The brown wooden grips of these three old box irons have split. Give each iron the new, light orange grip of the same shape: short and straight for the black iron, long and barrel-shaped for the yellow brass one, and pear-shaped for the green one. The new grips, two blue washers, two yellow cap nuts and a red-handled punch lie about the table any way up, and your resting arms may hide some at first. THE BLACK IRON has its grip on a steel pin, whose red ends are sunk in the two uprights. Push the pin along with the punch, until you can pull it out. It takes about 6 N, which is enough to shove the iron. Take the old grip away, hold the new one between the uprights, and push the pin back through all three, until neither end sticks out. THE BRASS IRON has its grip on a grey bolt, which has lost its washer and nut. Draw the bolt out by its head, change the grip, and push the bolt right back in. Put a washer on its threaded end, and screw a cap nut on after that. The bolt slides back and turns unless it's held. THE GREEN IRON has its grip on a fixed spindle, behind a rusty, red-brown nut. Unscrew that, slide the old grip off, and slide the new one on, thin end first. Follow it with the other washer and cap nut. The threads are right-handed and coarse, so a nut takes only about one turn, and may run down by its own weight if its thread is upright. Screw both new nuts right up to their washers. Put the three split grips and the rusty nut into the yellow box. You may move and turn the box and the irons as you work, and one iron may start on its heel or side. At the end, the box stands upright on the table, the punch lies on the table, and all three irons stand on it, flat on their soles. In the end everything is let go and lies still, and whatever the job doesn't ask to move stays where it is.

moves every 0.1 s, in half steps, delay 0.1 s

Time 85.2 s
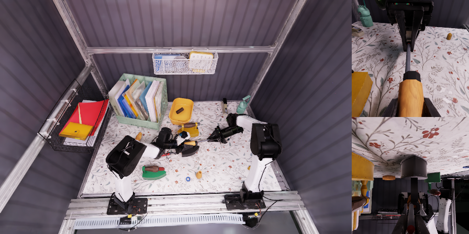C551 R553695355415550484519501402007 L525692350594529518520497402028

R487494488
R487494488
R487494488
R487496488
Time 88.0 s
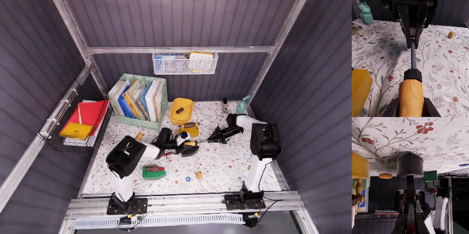C551 R553694353415549482521501402008 L525694350593531519521497402028

R508502509 L498494499
R506502508 L498494499
R502502507 L500494500
R501502504
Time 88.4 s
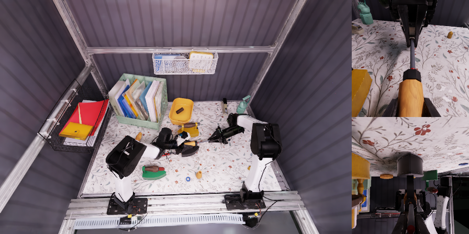C551 R554694353414548482520500402008 L525693350593531519521497402028

R501502504
R501502504
R501502504
R501502504
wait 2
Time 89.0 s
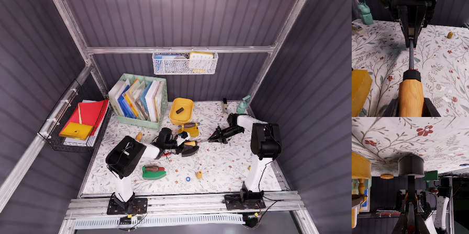C551 R554694354414549483520501402008 L525693350593531519521497402028

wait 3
R497502497 L498498501
R493502496 L498496501501502498490
R491502495 L498496501
R491502495
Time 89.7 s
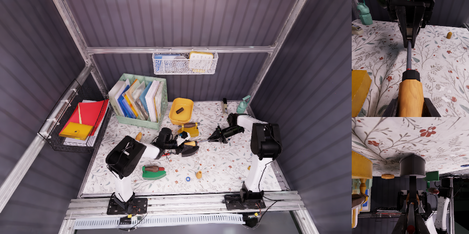C551 R554694355414549484520502402008 L525693350594531518520497402028

R492498493
R490494491 L499500504
R490494486 L499500504
R490494484 L498500506
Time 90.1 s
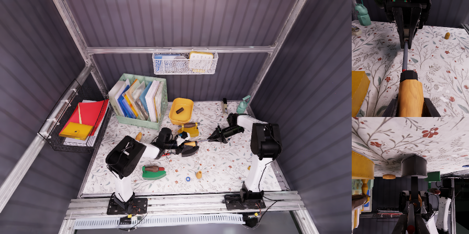C551 R554694355414549484519502402008 L525693349594530517519496402028

R491496483 L498500506
R489500480 L498500506
R489502482 L498500506
R488502486 L501500504
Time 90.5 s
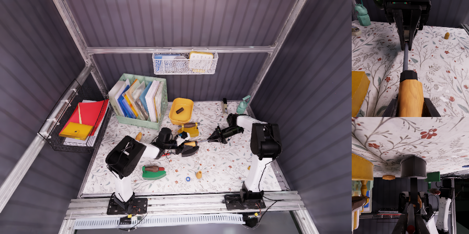C551 R554695355414549484519501402008 L525693349594530516518496402028

R488496490 L501500504
R488494492 L501500504
R486492490 L501500504
R486488490
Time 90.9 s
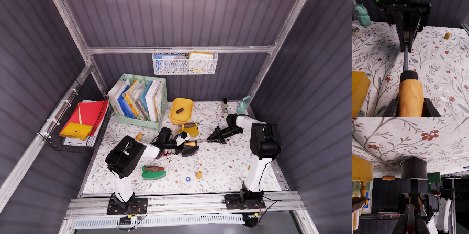C551 R553695355414549484519501402008 L525693349594530517518497402028

R487488488
R486488485
R486488485
R486488485
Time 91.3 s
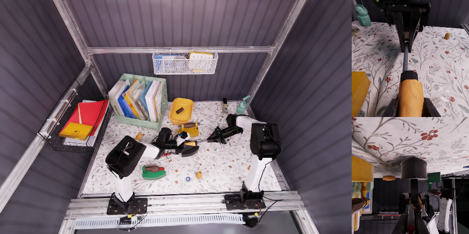C551 R553695355414549484518500402008 L525693349594530517518497402028

R486488485
R486488485
R488488486
R488490486
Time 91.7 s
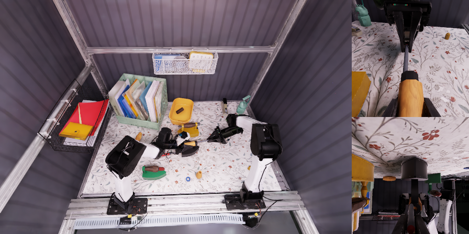C551 R553695355415551485518502402008 L525693349594530517519497402028

R488492486496498505493
R490492486496498505493
R490492486494498505493
R489494488494498505493
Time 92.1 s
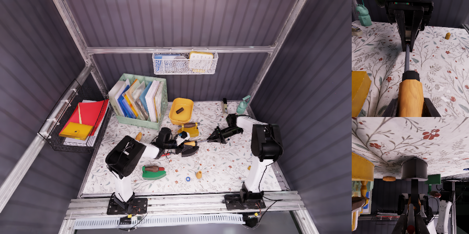C551 R553695355415551486519503402008 L524693350594530517519497402028

R489494488494498505493
R489494488494498505493
R489494488494498505493
R489494488494498505493
R491494489494498505493
R491494489494498505493
R489494488494498505493
R489494488494498505493
R495494490494498505493
R501492490494498505493
R507494490494500505493
R511494491494500505493
R514494494494502505493
R514494496494502505493
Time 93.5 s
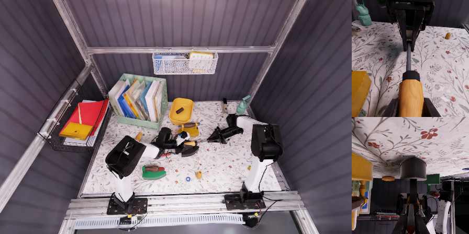C551 R553695354415551485519503402008 L524693350594530517519497402028

R513496500494502505493
R514496502496504505493
R513496504497504503493
R513498506497504503493
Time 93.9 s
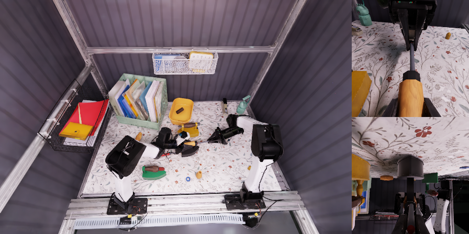C551 R553694353415551484520502402008 L524693350594530517519497402028

R512498508497504503493
R512500510
R507502511
R507504511
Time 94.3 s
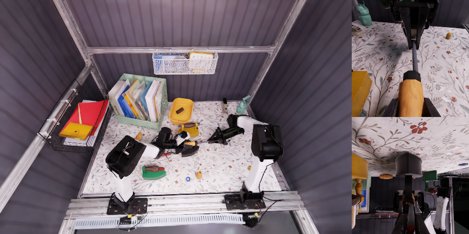C551 R553693352414549483520501402008 L524693350594530517519497402028

R507508511
R506508508
R505508506
R505506504
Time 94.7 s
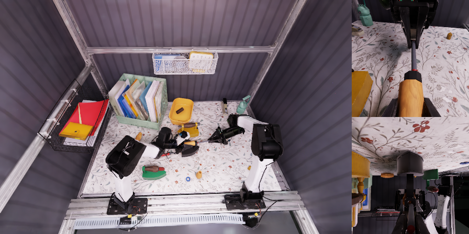C551 R554693353414548484519501402008 L524693350594530518520497402028

R503506503
R503506503
R503506503
R503506503
R502506501
R502504501
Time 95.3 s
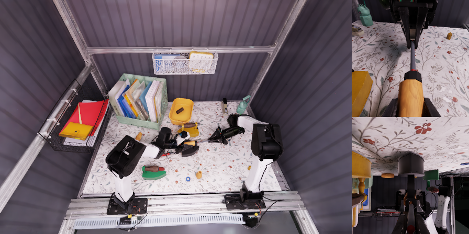C551 R554693353414548484519501402008 L524693350594530518520497402028

hold
hold
hold
hold
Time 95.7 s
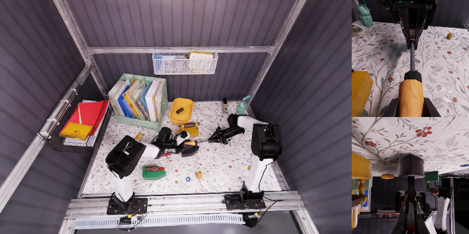C551 R554694353414549484519501402008 L525693350594530518520497402028

hold
R496498499 L499502496
R492498498 L500502494
R490496497500498500493 L502502492
R489494495 L500504494
R492496493 L500504494
R490498491 L500504494
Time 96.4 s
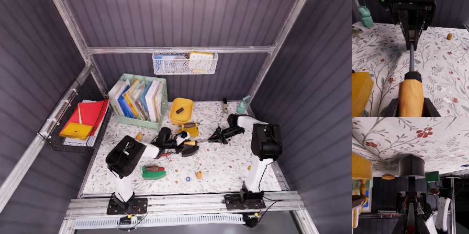C551 R554694354414549484519501402008 L525692350594529518520498402028

R490502493 L500504494
R488504492 L500504494
R487504494 L500506494
R485502495 L500506494
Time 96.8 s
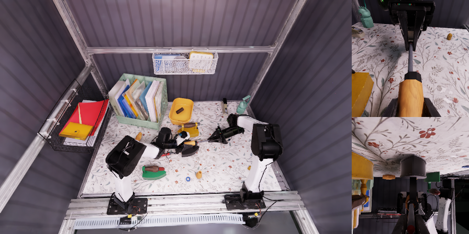C551 R554694354414549485519502402008 L524692350594529518520498402028

R485498495 L500506494
R487496496 L499506496
R487492494 L499504498
R487490494
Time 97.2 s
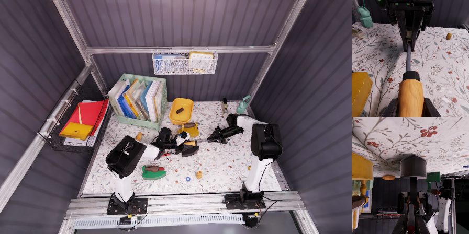C551 R553694354415550485519502402008 L525692350594529518519498402028

R486492492
R485494489
R485496489
R485496489
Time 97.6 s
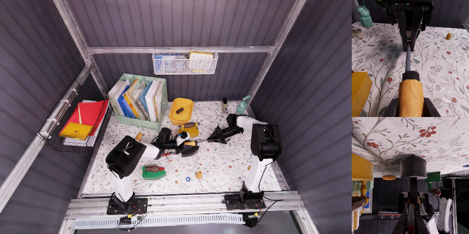C551 R553694354415550485518501402008 L525693350594529518519498402028

R485496489
R485494487
R485494487
R488494486
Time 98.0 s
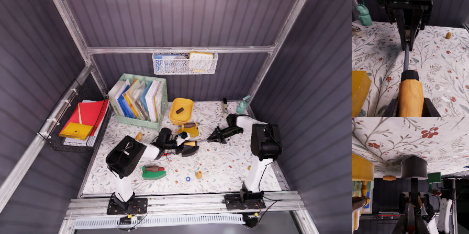C551 R553695355415550485518501402007 L525693349594530518519497402028

R487492488
R489492488
R489494488 L501496502
R491494489 L501496502
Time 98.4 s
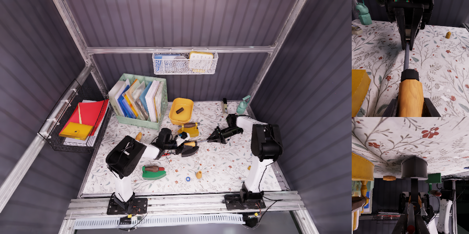C551 R553695355415551486518502402008 L524693349594530518519497402028

R491494489 L501494502
R491494489497498503493 L501494502
R491494489497498503493 L501494502
R491494489497498503493 L501494502
R491494489494498505493 L501494502
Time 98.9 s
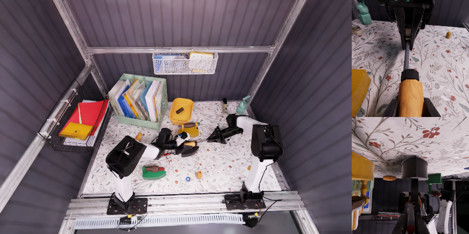C551 R553695354415551486518503402008 L524693349594530518519496402028

R491494489494496505493 L501494502
R491494489494496505493 L501496502
R491494489494498505493 L501496502
R491494489494498505493 L501496502
R497494489494498505493 L499494504
R503494489494498505493 L496494507
R507494490494498505493 L496496507
R512494493493498504493 L498496506
R516494495493500504493 L499496504
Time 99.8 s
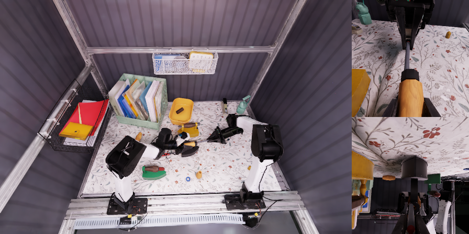C551 R553695354415551486519504402008 L524693349594531517519496402028

R515494498493502504493 L499496504
R513496504493502502493 L499496504
R513498506495504503493 L499496504
R512498508495504503493 L499496504
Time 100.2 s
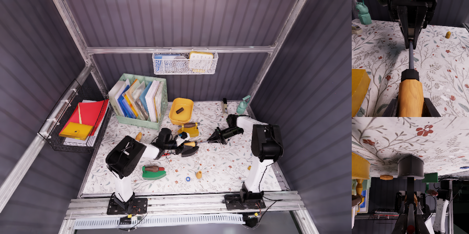C551 R553694353415550484521503402008 L524693349594531517519496402028

R514500508495504503493 L499496502
R512500508495504503493 L499496502
R512500510497504503493
R510502509
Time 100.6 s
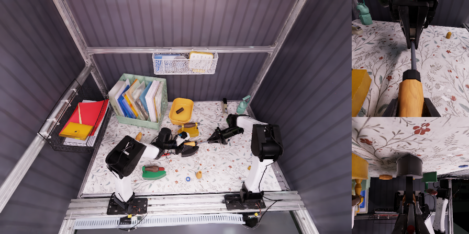C551 R553694352415550483521501402008 L524693350594530518520496402028

R508500509
R507502511
R506502508
R503502505
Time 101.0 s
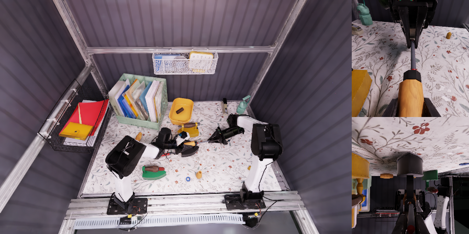C551 R554694353414548483520501402008 L524693350594530518520497402028

R503504503
R501504502
R501504502
R501504502
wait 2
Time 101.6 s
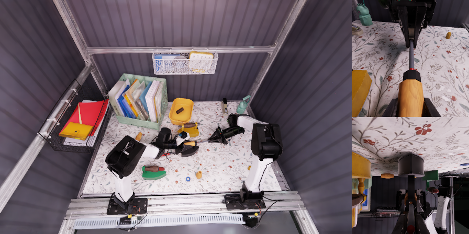C551 R554694353414548484519501402008 L524693350594530518519497402028

hold
hold
hold
hold
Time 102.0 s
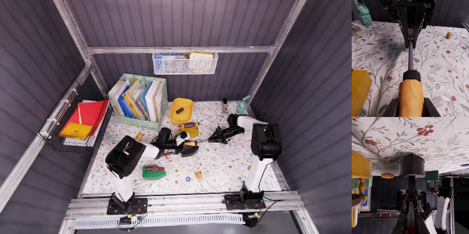C551 R554694354414548484519502402008 L524693350594530517519497402028

R497502497
R491502495
R490504493
R488506490 L501500498
R490506491
R488504492
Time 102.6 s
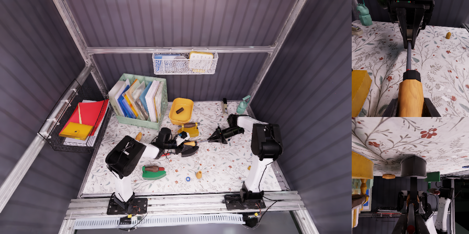C551 R554695354414549485519503402008 L524693350594530517519497402028

R487498494
R485494493
R488490492
R488488492
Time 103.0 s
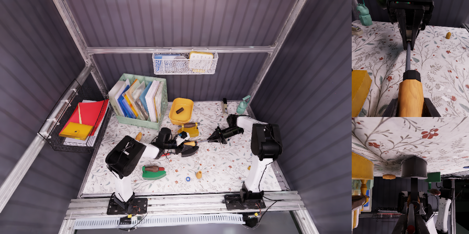C551 R553695354414549485518503402008 L524693350594530517519497402028

R489488488
R488488486
R488492484
R488494484
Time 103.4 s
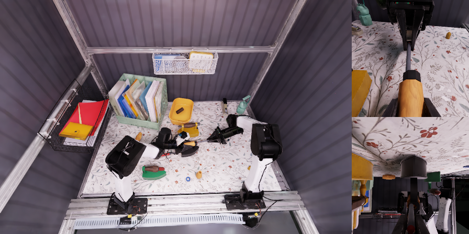C551 R553695354414549485518502402008 L524693350594530517519497402028

R488494486
R486490492
R486488492
R486486492
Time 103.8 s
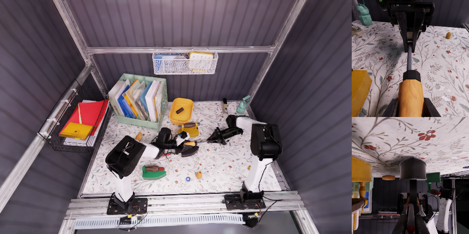C551 R553696354414549485518501402008 L524693350594530517519497402028

R486486492
R486486492
R486486492
R486486492
R486486492
R486486490
